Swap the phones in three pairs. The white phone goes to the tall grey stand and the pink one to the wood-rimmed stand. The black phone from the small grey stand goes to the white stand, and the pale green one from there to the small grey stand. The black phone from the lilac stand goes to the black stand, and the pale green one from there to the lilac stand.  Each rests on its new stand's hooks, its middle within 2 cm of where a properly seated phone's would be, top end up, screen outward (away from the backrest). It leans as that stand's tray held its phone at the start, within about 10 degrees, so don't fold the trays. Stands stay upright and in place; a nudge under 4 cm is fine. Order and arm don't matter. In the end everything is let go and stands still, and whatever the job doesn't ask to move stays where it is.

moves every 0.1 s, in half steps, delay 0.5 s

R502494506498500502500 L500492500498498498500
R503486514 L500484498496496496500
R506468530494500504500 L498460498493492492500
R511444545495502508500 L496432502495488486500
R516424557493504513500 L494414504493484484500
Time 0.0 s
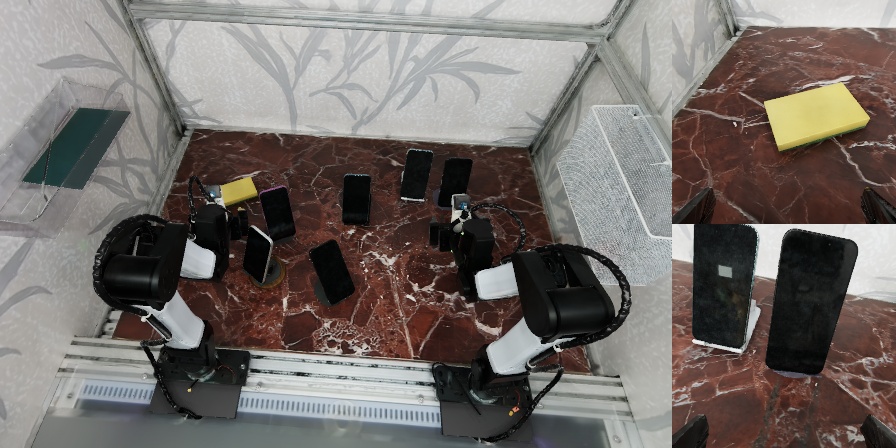C557 R580701389505536593599484501092 L429707395482544588598507517092

R516426555487504517500 L496420496487482483500
R515442545477502520500 L499434480477480482500
R515450539471502520500 L502440470473480482500
R512460527471502520500 L507438459471478480500
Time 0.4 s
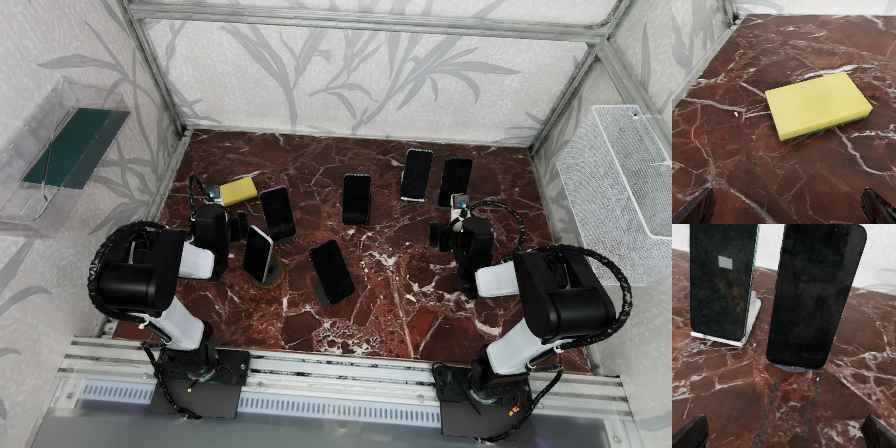C557 R581699392505540592599484501092 L428704394481548586598506518092

R510464521473502520500 L511434453471478482500
R507480510475502518500 L518436443471478484500
R504492506479500516500 L523440434471478484500
R502502502483500511500 L516456437473480490500
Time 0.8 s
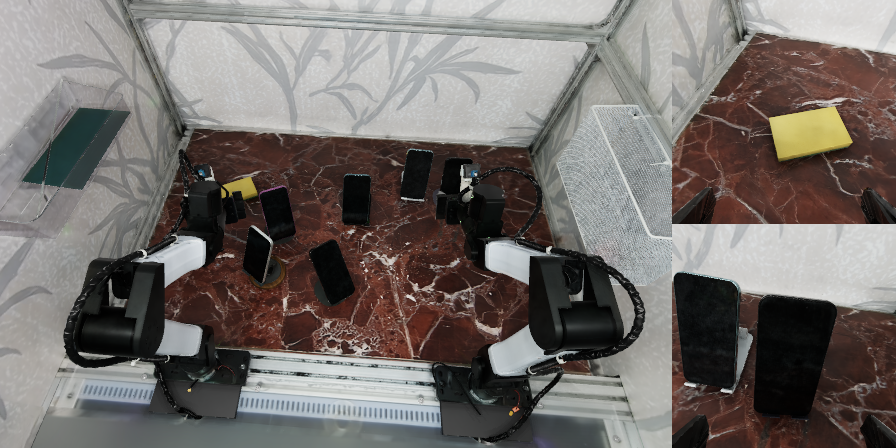C557 R584687402504544590600490500092 L429690395481553583597498524092

R502506502489500509500 L519462432475480492500
R502502502492502507500 L525464428477482494500
R502494506498502506500 L531460428482482495500
R503488510 L535458425486482495500
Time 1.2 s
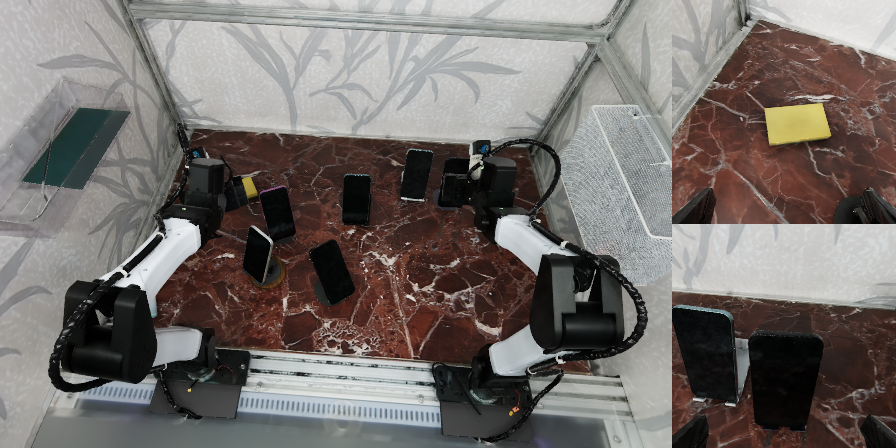C557 R585680405502552585600497500092 L434678391482564575595491530092

R503486512 L535464423486480497500
R503486510 L535470423486482499500
R502492506 L537478425488480501500
L537486427488480503500
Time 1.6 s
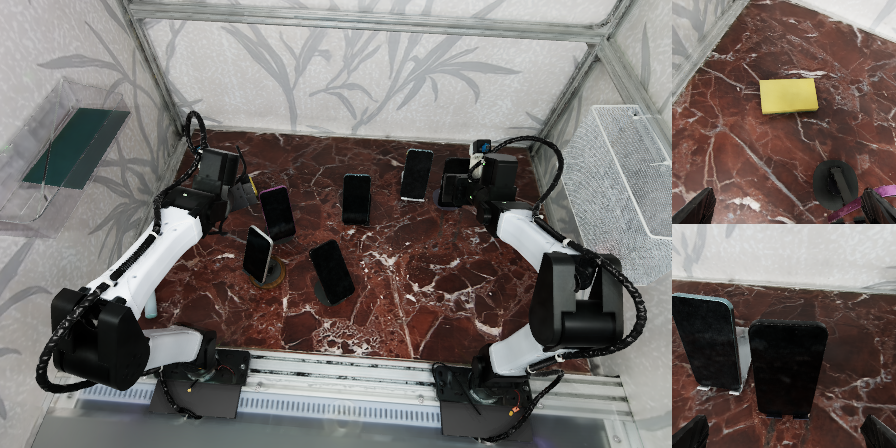C557 R585683404500557582600499500092 L441674384483572567593491534092

L537494431488480505500
L536498435488480507500
L536500439490480507500
L538502441492480507500
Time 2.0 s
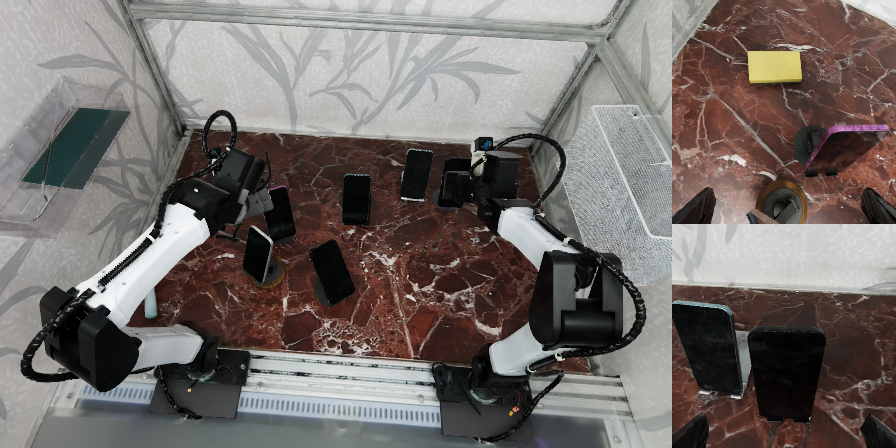C557 R585681406500556583600501499092 L453669373485578561592489537092

L515498459496482506500
L517500463499482508500
L523500462499482508500
L543506457497486508500
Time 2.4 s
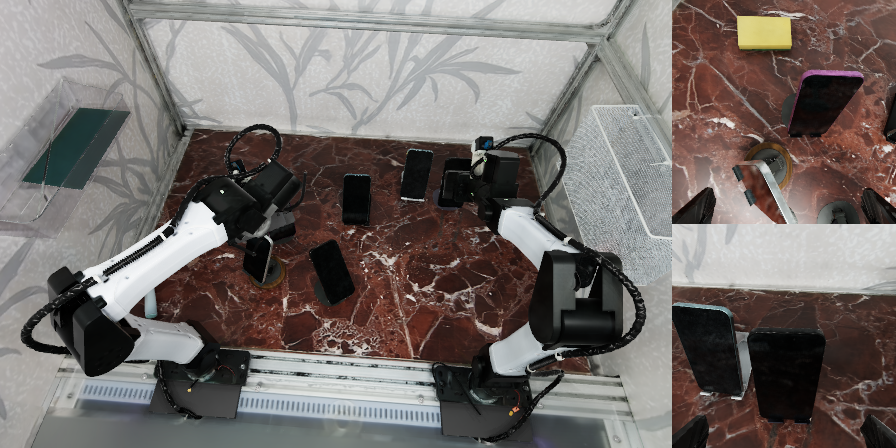C557 R585681406500557582600501499092 L465670363485582555592491539092

L528504466499488508500
L524506470499486508500
L530508468497486508500
L548516465495488508500
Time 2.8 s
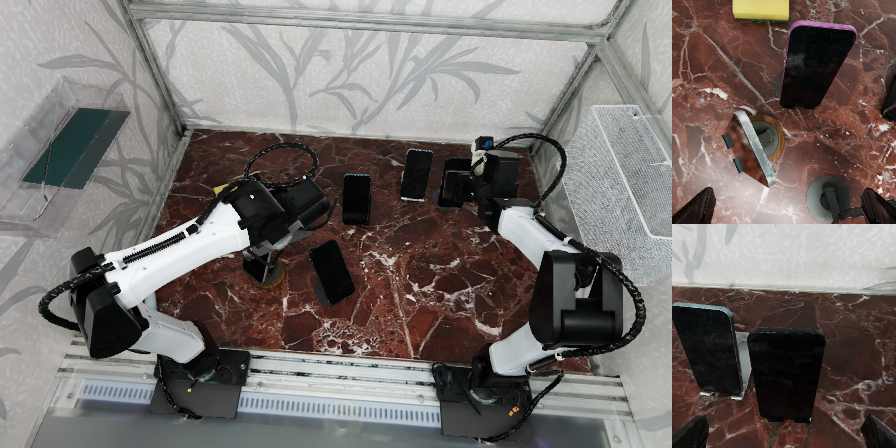C557 R585681406500557582600501499092 L473672356483585551590492543092

L534514470497490508500
L530518472495488508500
L534520472492488507500
L548526469490490507500
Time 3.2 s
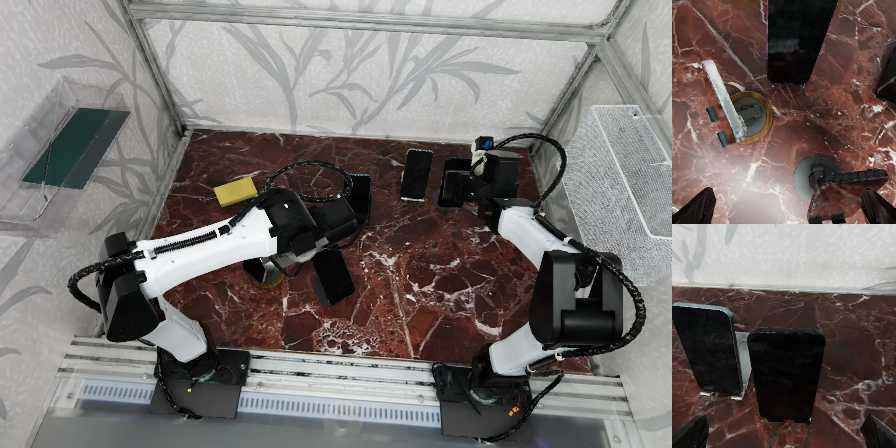C557 R585681406500557582600501499092 L481675351482586548589493545092

L538526469491492509500
L528524474493492509500
L521518481493490509500
L519516485493492509500
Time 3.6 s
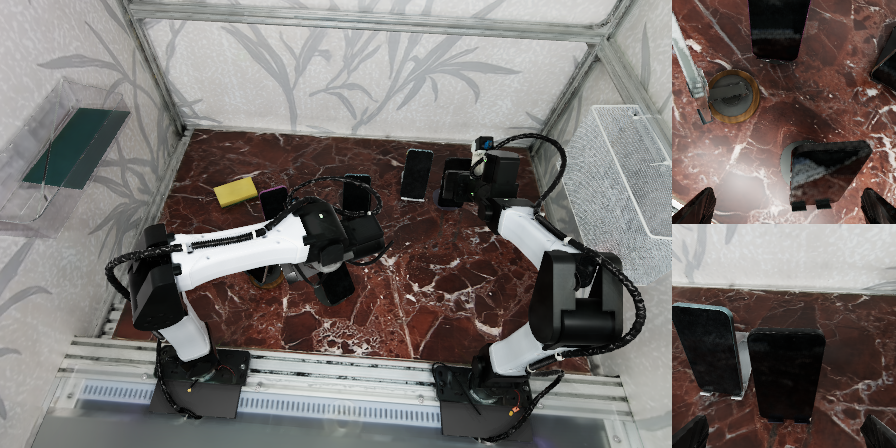C557 R585681406500557582600501499092 L491679348481586546588494547092

L515514485493492509500
L507512483495494510500
L497504486497496510500
L495502488497496510500
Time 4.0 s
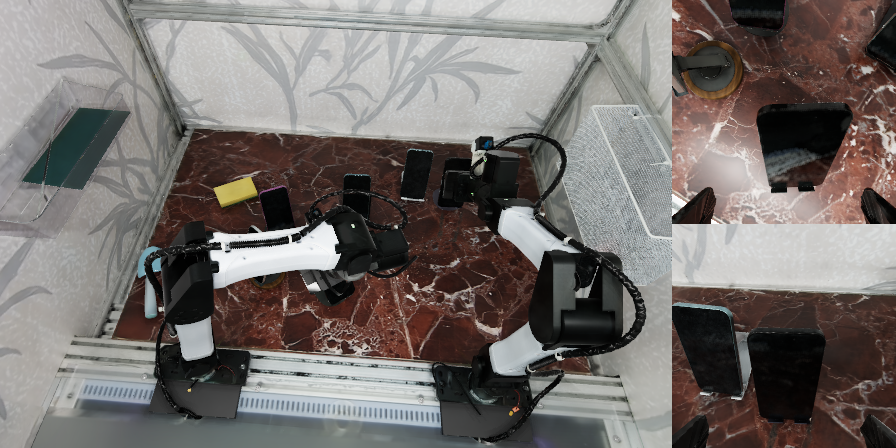C557 R585681406500557582600501499092 L501684344480588543587495549092

L493502490497496510500
L495504492495496510500
L493506490495498512500
L495508490495498512500
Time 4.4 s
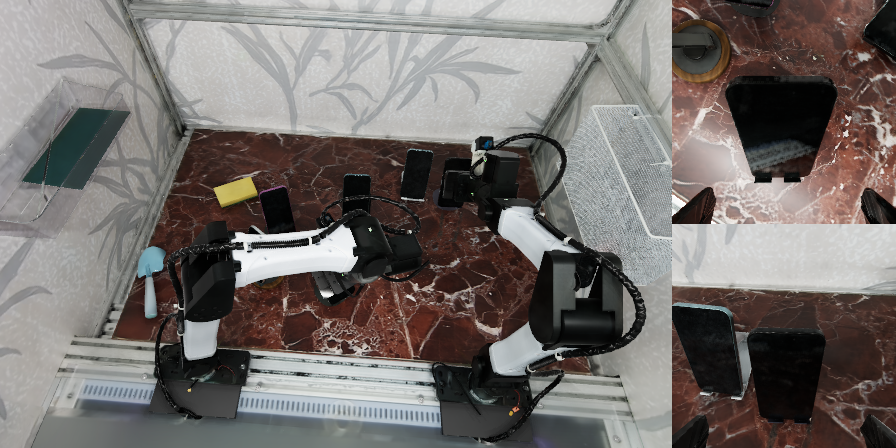C557 R585681406500557582600501499092 L507687343480589541586496552092

L493504490497498512500
L489500491497498512500
L483498491497498512500
L481496491497498512500
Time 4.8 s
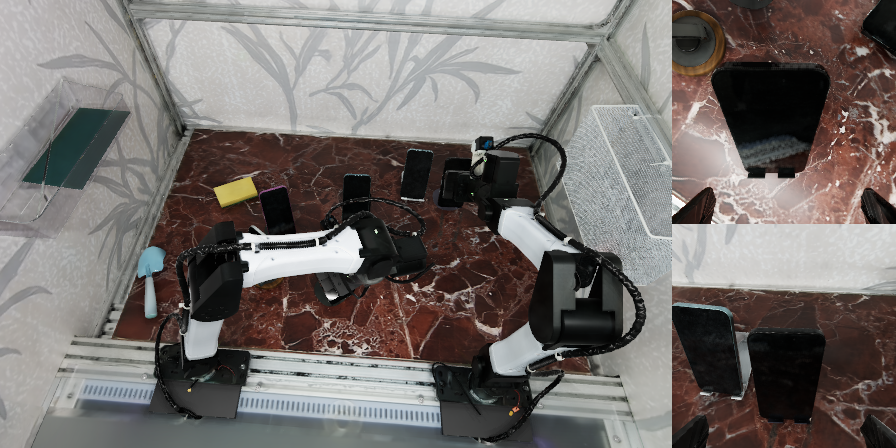C557 R585681406500557582600501499092 L509689343480590540585496553092

L479496491497498512500
L479496491497498512500
L479496491497498512500
L481496493499500510500
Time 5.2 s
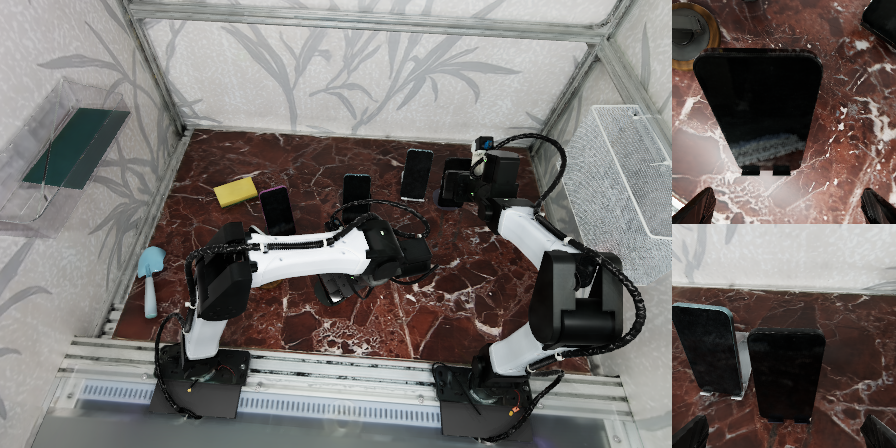C557 R585681406500557582600501499092 L511690343480590539585496553092

L486498495498500506500
L492498499
L496500500
hold
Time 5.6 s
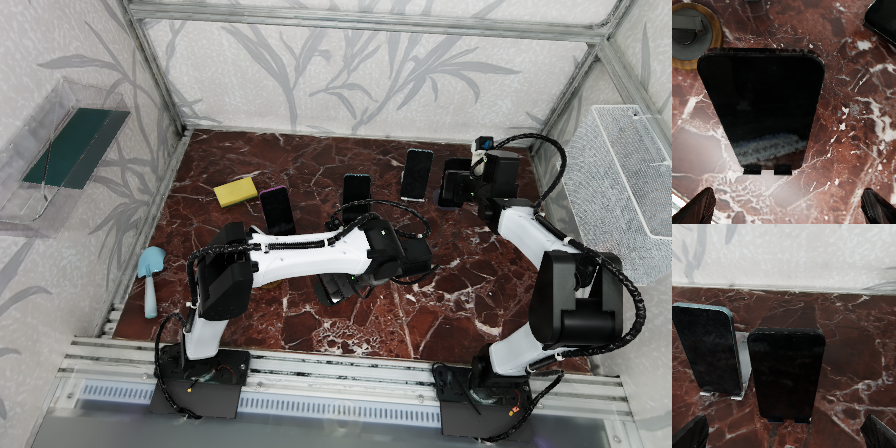C557 R585681406500557582600501499092 L510690342478590538584498553092

hold
hold
R502502524504502498500 L490504525506502498500
R503508548508506495500 L479506550510506493500
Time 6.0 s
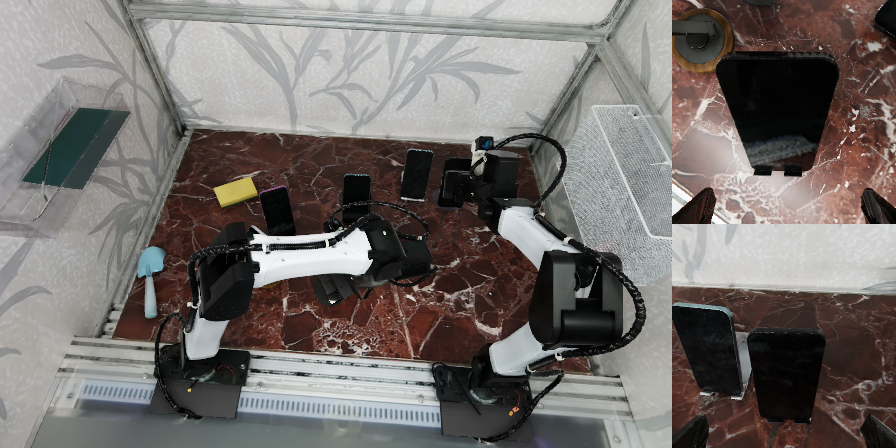C557 R585681406500557582600501499092 L508690342475589537584501553092

R500520562506504496500 L468510560512508493500
R494524559506504496500 L469500566513506491500
R493518547 L482488555513508489500
R491510539506500498500 L489488545513508491500
R488506535 L489492539512508495500
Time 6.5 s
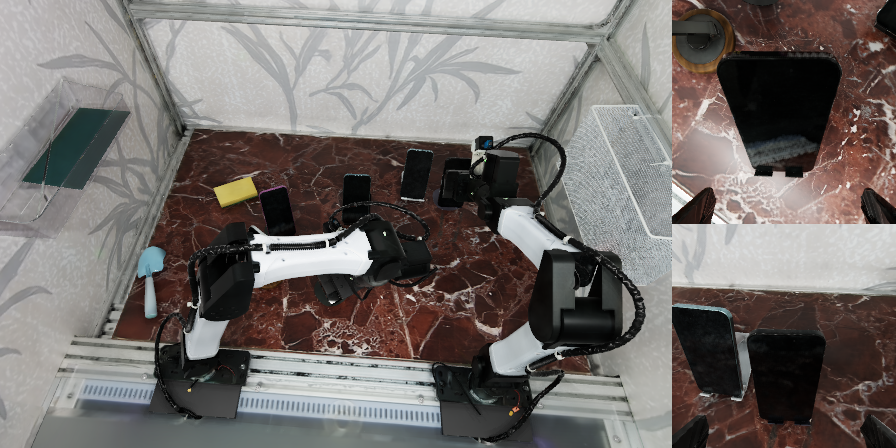C557 R585682407500556583600501499092 L508691342474589537585502553092

R486506531 L489492537512506495500
R486508525 L488490533510504495500
R487504515 L494486526510504495500
R489506511500498500500 L497486520510504495500
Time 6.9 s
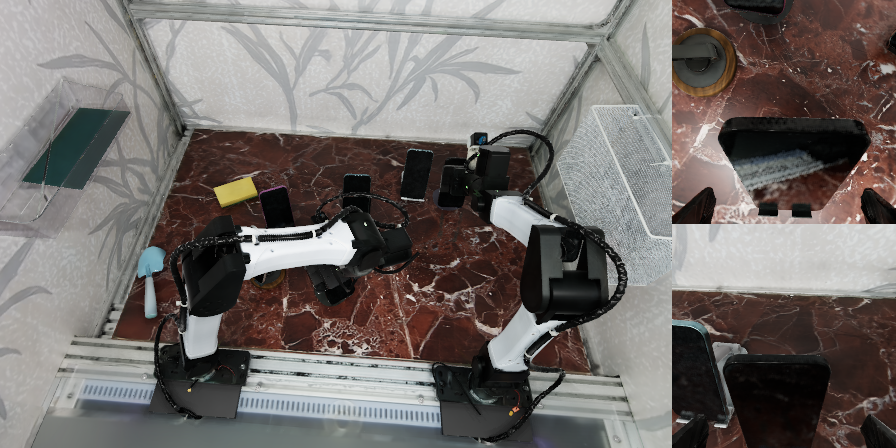C557 R587687415503557582600499497092 L502694349475589538585501553092

R491506509 L497488514508504497500
R493512511498498502500 L495490512506502498500
R492520507494498502500 L495490512504502498500
R494518504 L495490512
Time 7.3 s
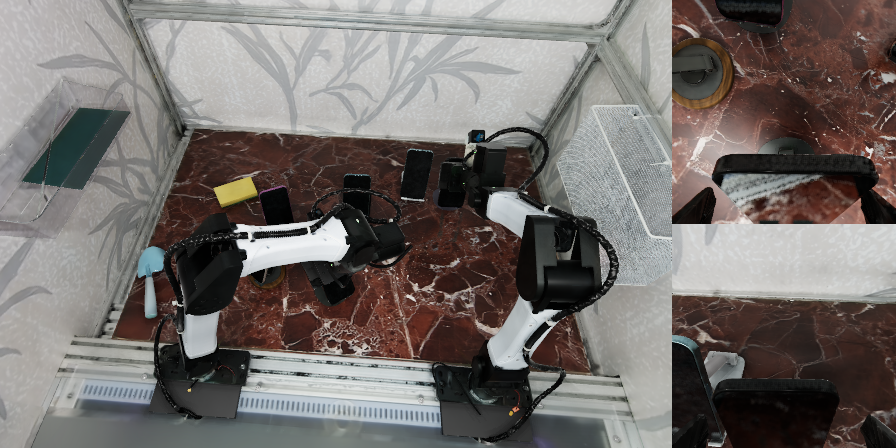C557 R587689419503556583600499497092 L500695352476589538585501552092

R492512503 L495490510
R490512499 L497490510
R490512497 L497490508
R492512497 L499490508
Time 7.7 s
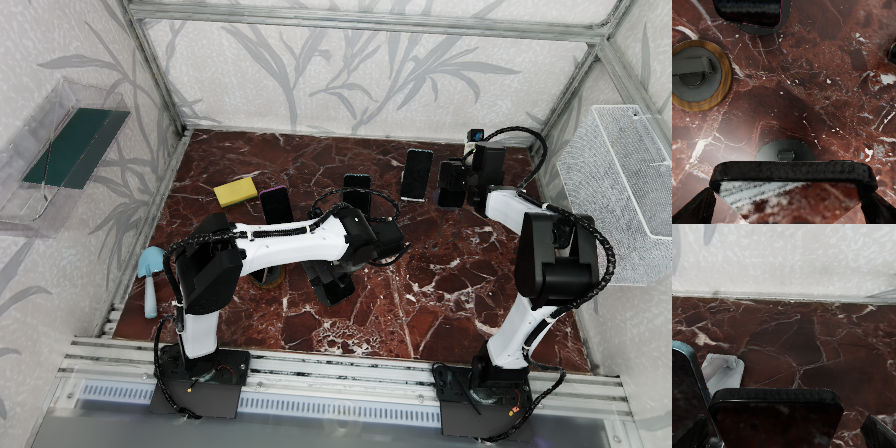C557 R587690421503556583600499497092 L500695352476589538585501552092

R490512497 L499490508
R492512497 L500494506
R494510496 L500498506
R496504496
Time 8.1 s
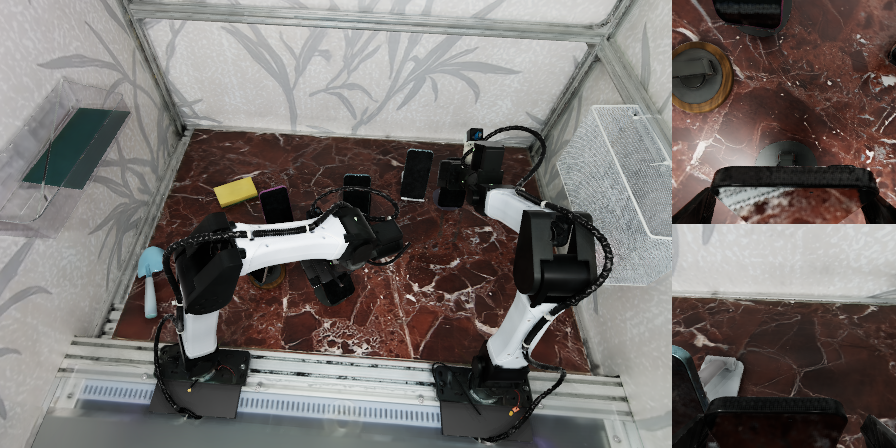C557 R587690421503556583600499497092 L499695353476589538585501552092

R496502498
hold
hold
hold
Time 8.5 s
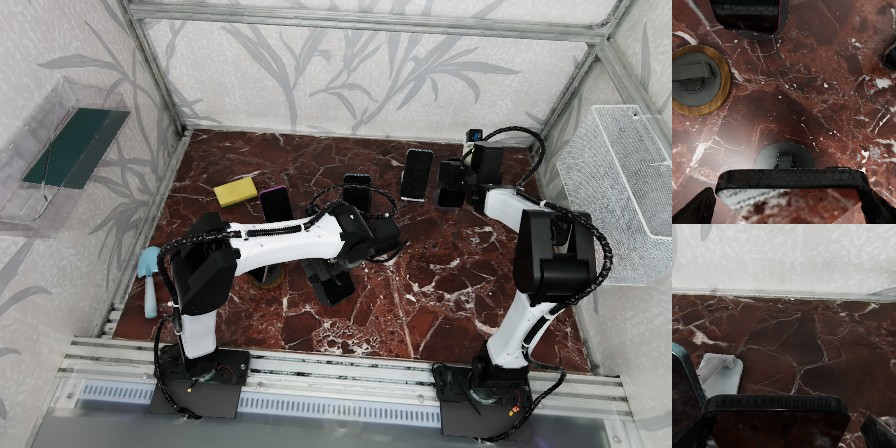C557 R587691421503557582600499497092 L499694353477589539586499551092

R498500500500500500460 L500502500500500500460
R498500500500500500460 L500502500500500500460
R500500500500500500460 L500502498500500500460
R502500500500500500460 L500502498498500500460
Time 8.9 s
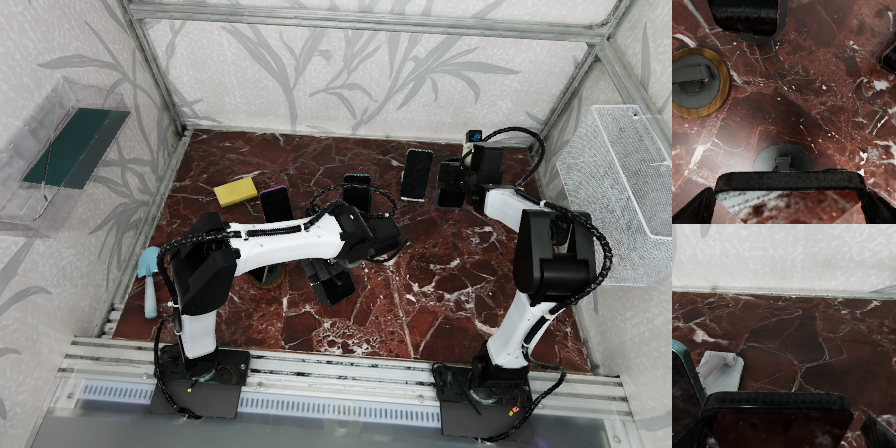C557 R586692421503558582600500497092 L499694354477589540586499551092

R502500500500500498460 L500502498498500500460
R502500500500500498460 L500502498500500500460
R502488498 L496488500
R502478498 L494474502498500502490
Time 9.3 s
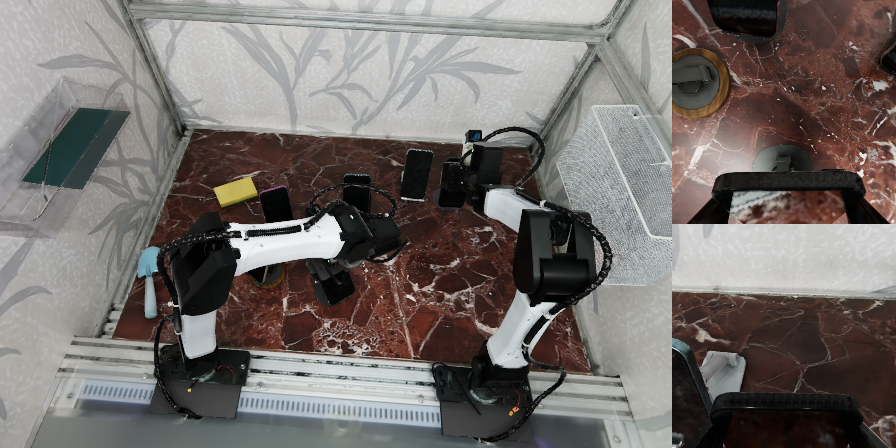C557 R586692421502558582600500497071 L499694354478589540586498551072

R502460500 L489464509
R502444502 L483454513
R502426504502502500490 L483438519498502500490
R502408506 L483426519
R504416500496508502490 L497426510487502487490
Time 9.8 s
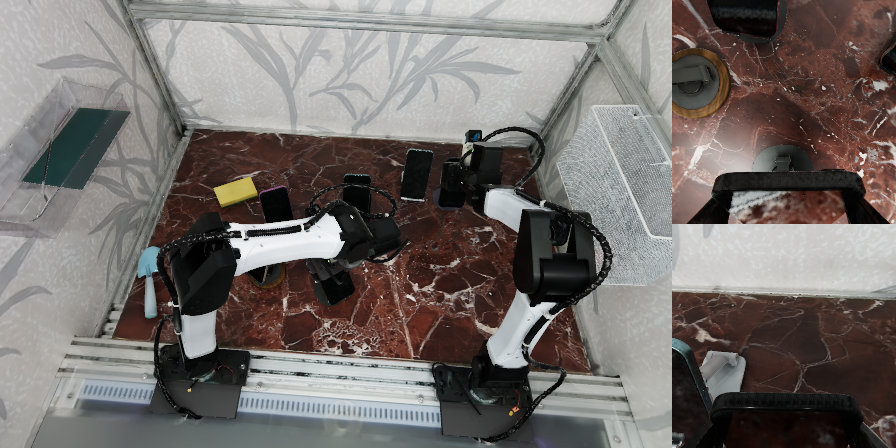C557 R586692421502558581600500497071 L499694354477589540586499551072

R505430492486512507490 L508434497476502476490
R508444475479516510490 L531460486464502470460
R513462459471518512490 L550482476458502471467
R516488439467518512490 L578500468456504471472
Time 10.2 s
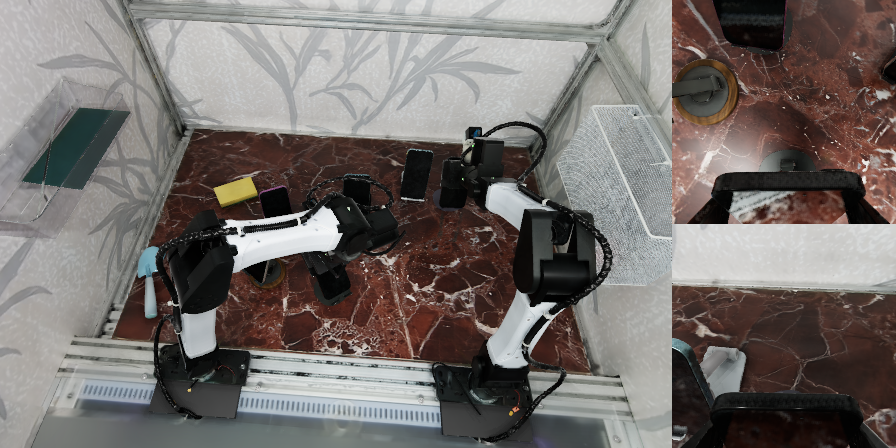C557 R586690421502562578600500497071 L497690356475589539586501552072

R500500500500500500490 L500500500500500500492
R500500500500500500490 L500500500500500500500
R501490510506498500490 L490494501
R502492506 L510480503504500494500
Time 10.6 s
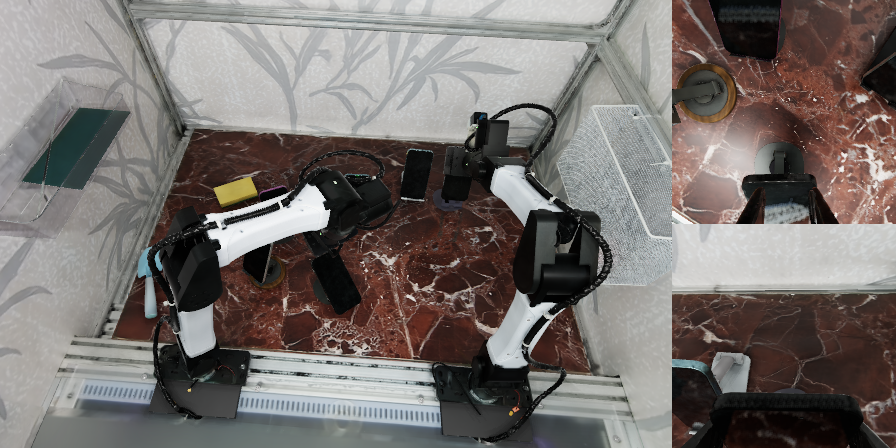C557 R586682421503568573600503493071 L497681359484593533585496553018

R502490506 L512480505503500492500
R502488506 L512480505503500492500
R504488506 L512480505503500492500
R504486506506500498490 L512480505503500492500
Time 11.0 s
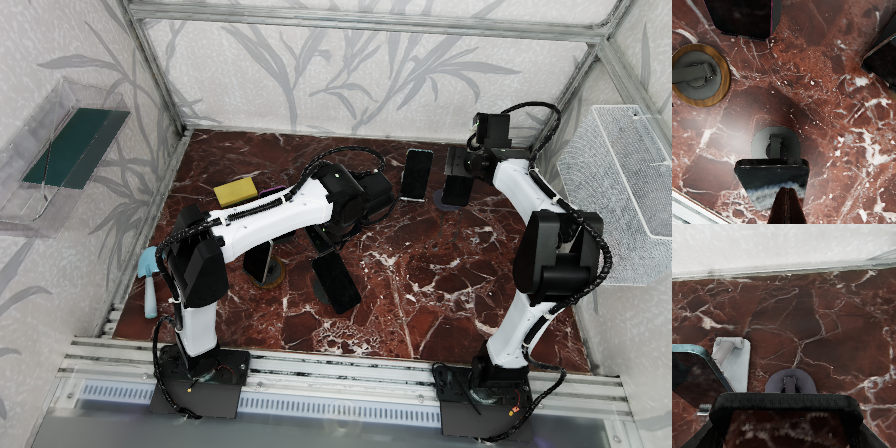C557 R586683418503574567599505489071 L499682358486596526585498553000

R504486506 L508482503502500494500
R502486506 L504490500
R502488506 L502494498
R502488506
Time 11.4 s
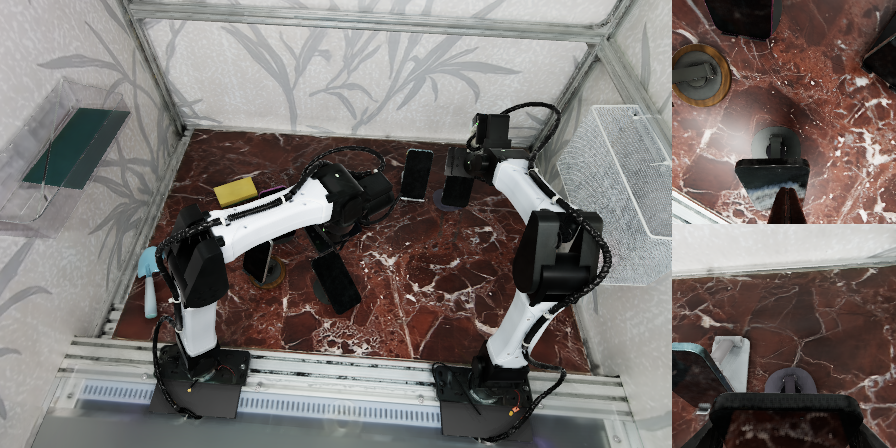C557 R586683418503575567599505489071 L499682358486596526585498553000

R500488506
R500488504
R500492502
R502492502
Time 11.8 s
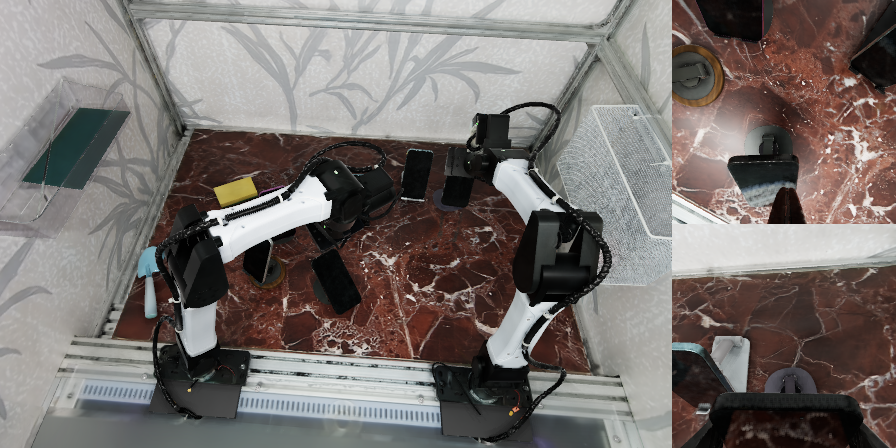C557 R586683418503575567599505489071 L501680359489595528585494553000

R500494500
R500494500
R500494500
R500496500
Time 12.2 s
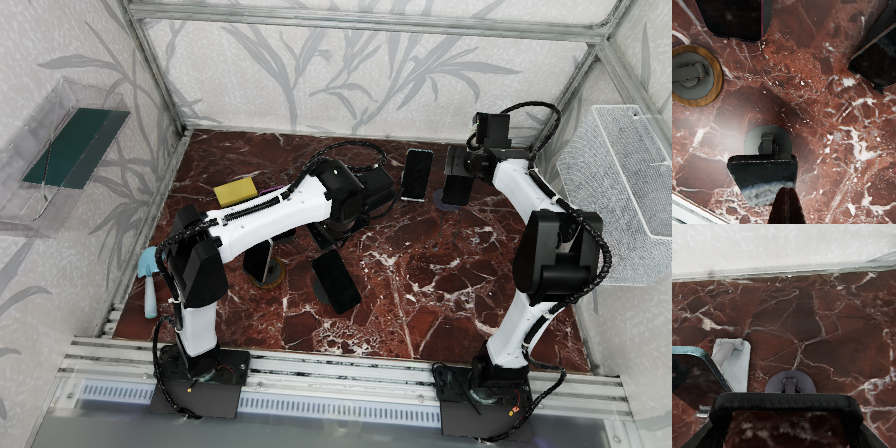C557 R586682419503574568599505490072 L501679359489595528585494553000

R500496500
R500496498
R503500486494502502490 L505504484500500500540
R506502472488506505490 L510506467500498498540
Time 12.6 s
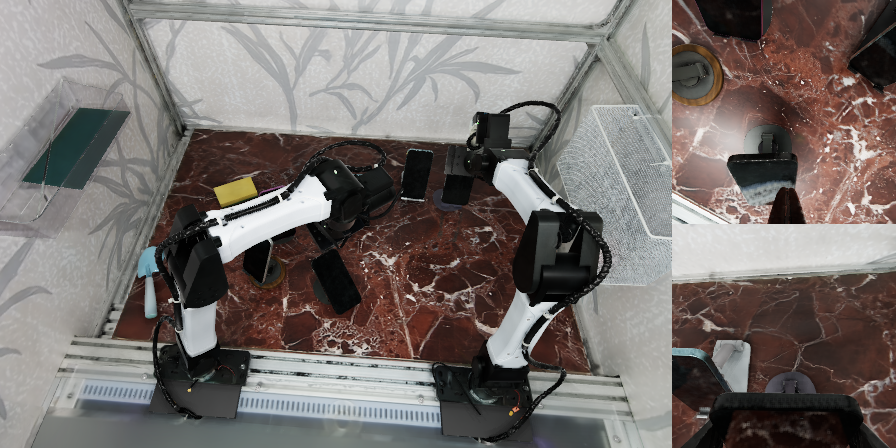C557 R586682419503573568599505490072 L501679359490596528585494553000

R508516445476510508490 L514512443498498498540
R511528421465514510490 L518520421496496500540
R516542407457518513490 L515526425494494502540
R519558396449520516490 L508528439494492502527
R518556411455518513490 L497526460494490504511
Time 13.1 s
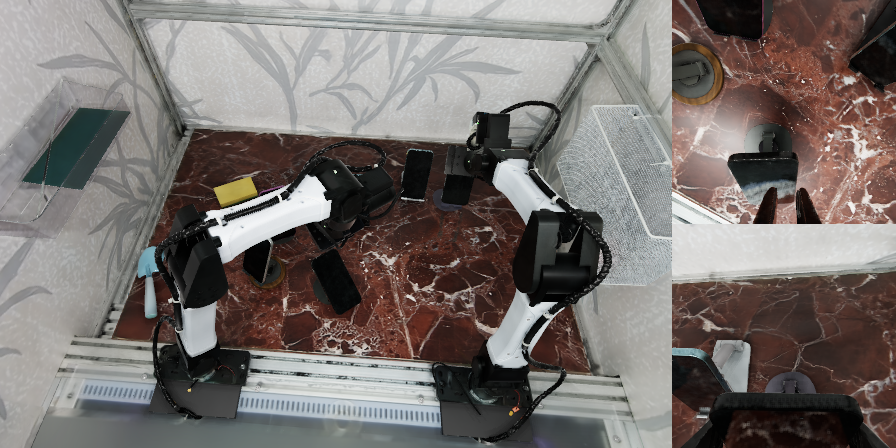C557 R586682419503573568599505490071 L501679358490596527585494553026

R516562407453518513490 L492520476496492504500
R513566403453518513490 L493516486498494504500
R510562409455516513490 L491516491498496504500
R511570399451518513490 L491516491498496504500
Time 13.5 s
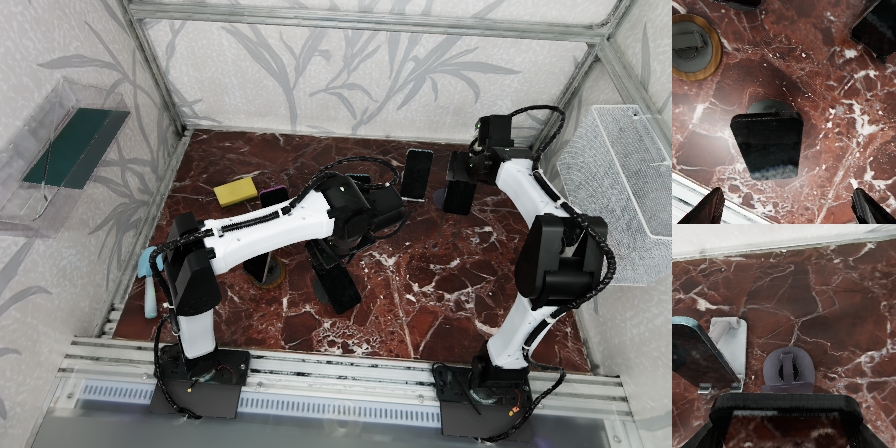C557 R588685410504582557598507484071 L506679347493596527585492551087

R508580389447518516490 L491516491498498504500
R507578393449516514490 L493516490
R506584385445516516490 L495514492
R504584381441518516490 L502508496
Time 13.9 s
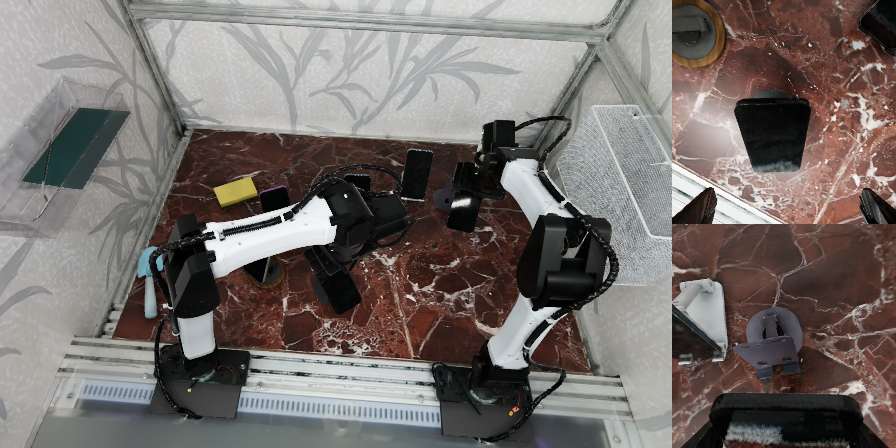C557 R591690401504590544597507475072 L505680346492596526584492554091

R500580392445516516490 L502506498
R500588386439518516490
R498598384437518516490
R496592390439516516490
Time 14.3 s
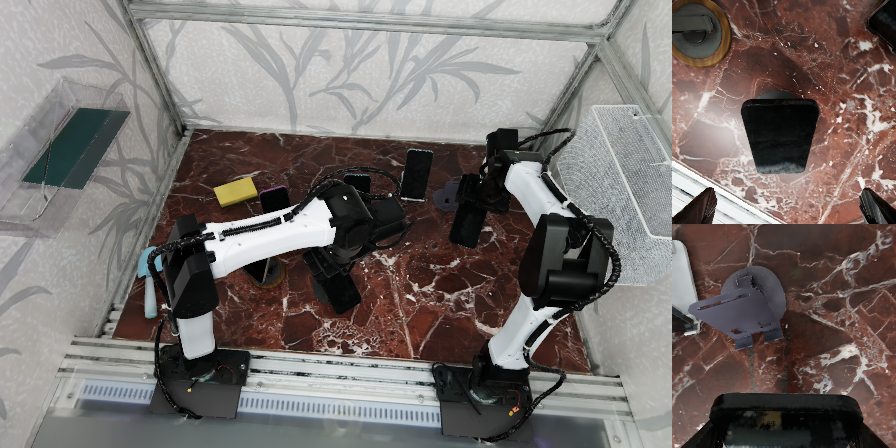C557 R593695392503595531594507468072 L504681345490596525583494555091

R495590394441516516490
R491580404445514516490
R490568412451512513490
R488568419455510511490
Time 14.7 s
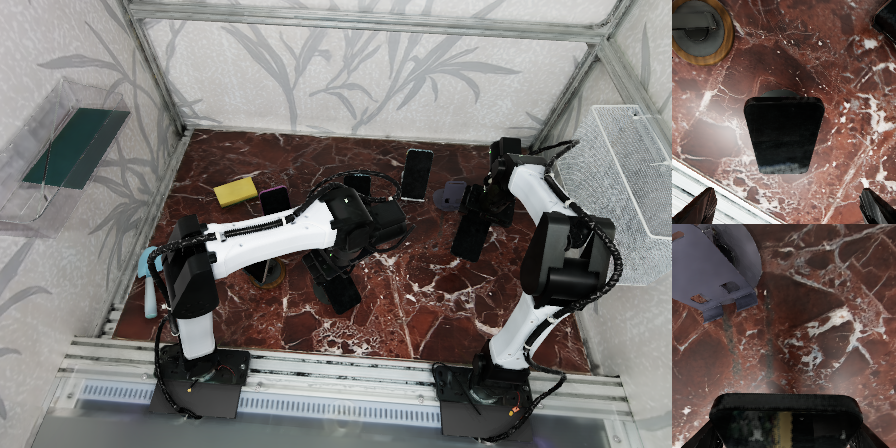C557 R595700386501598520592506462072 L504682345490596525583494555091

R487564425461508511490
R487562427465506510490
R487562431467506510490
R487558435468506508490
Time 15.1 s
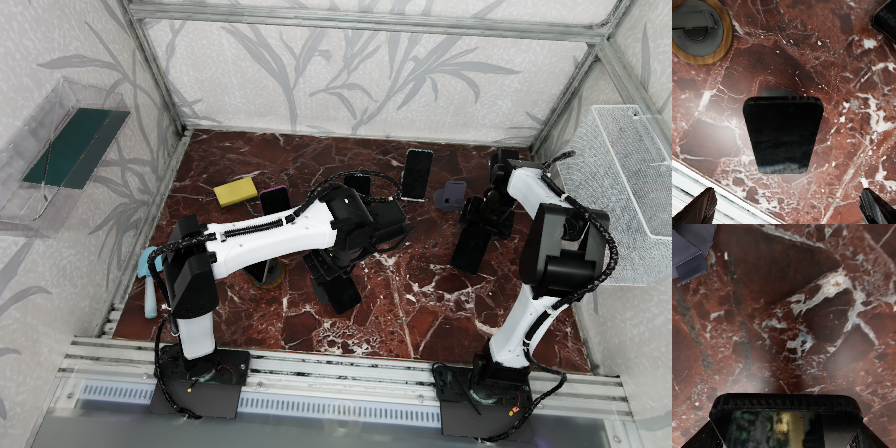C557 R596708380498600507590504456072 L504682345490596525583494555091

R490556439468506508490
R490556439468504508490
R490554437468504508490
R489552435468504508490
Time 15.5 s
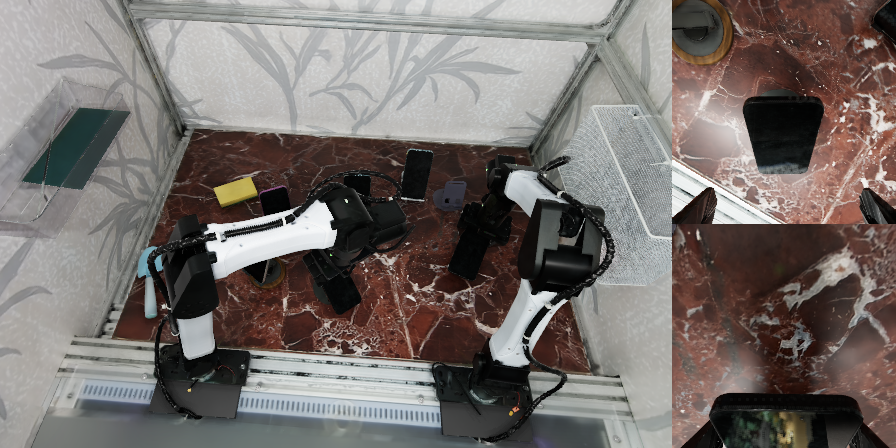C557 R596713378497600502589503455072 L504682345490596525583494555091

R489548433468504508490
R489544433468504508490
R489542433467504508490
R489540431467504508490
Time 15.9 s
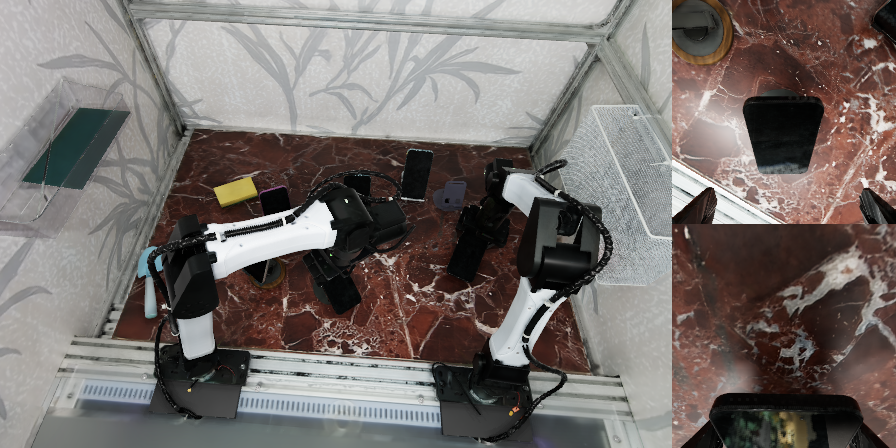C557 R596716379497600503589504454072 L504682345490596525583494555091

R489538431467504508490
R489532435468504508490
R492522448476504506490
R494512466484502503490
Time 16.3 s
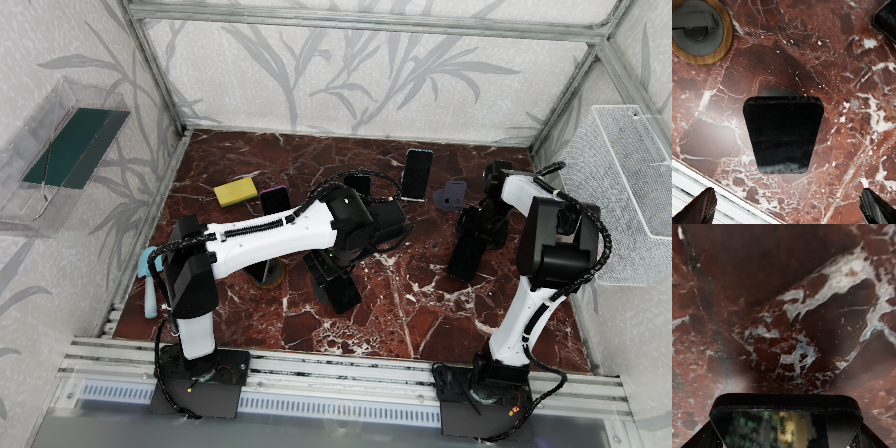C557 R596717379497600503589504455072 L504682345490596525583494555091

R497502482492502501490
R497496492
R500496496
R500496498
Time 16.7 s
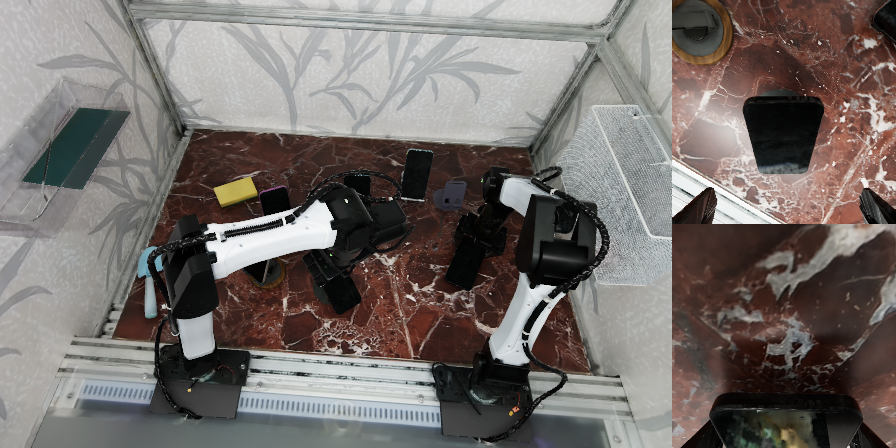C557 R595722373494600492588501453072 L504682345490596525583494555091

R500496498
R500496500
hold
R500496502
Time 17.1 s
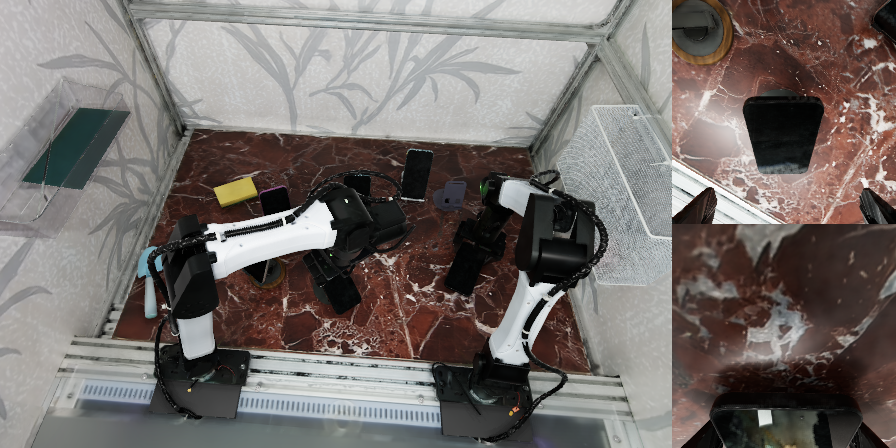C557 R594722371494599489588500452071 L504682345490596525583494555091

R500496502
R500496502
R500496502
R500496502
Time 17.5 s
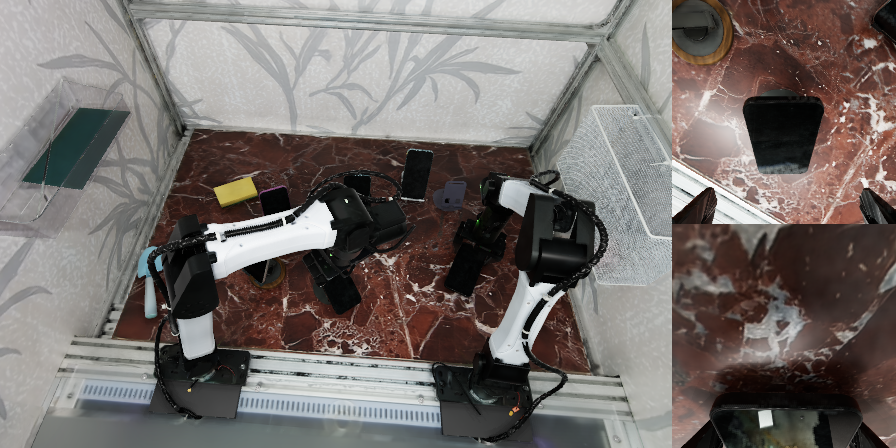C557 R594722370493599488588500452071 L504682345490596525583494555091

R500496502
R500496502
R500496502
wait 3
L505520520512498503500
L509542539524498504500
L509538539524498504500
L505544538523496506500
L505546536521496509500
L498554530519496513500
L496554528515496513500
L496544526513496509500
L496536524511496507500
